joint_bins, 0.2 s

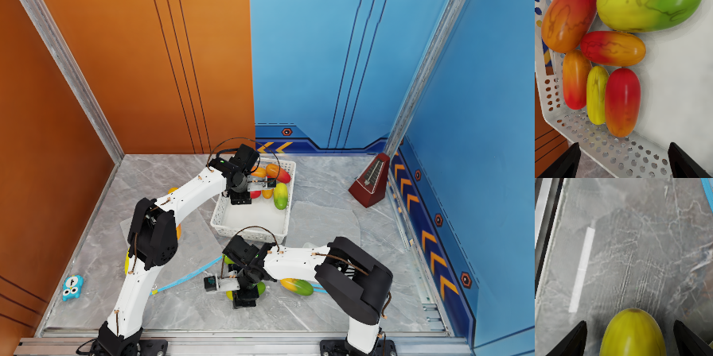R joints 57 103 56 -24 -18 -43, 157 34 27, -8 44 -90, 97 22 2, 79. L joints -34 134 122 -51 -11 58, 485 17 112, 49 -9 -87, -87 -4 -48, 82. Camera -136 -58 890, 65 -1 -76, 0 -100 1

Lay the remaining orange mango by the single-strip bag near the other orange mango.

127 123 132 119 128 127 217 131 130 125 135 135 133 194
